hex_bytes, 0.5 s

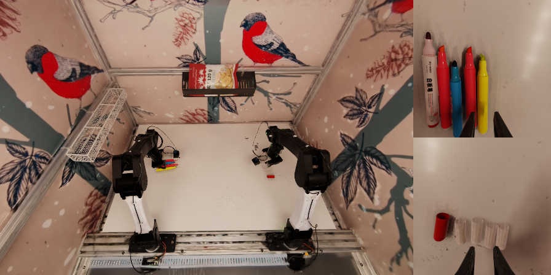R 349 833 497, 1 100 -5, -34 5 94, 21. L -248 834 486, 17 99 2, 19 -2 -98, 21. Camera 881, 0 77 64, 100 0 0

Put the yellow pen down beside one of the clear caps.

8136FE8397FE802828C87800800800800800800C95
